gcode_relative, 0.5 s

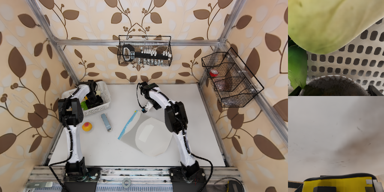R 453 -153 88, 28 -38 -88, 82 57 1, 69. L 463 325 32, 0 -1 -100, 53 -85 1, 73. Camera -114 -57 882, 63 1 -78, 0 -100 -1

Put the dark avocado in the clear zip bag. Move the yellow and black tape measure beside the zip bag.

T1 G91 G1 X21.6 Y27.7 Z-28.0 A0.0 B0.9 C5.6 S64.8
T2 G91 G1 X0.0 Y0.0 Z0.0 A0.0 B0.0 C0.0 S68.3
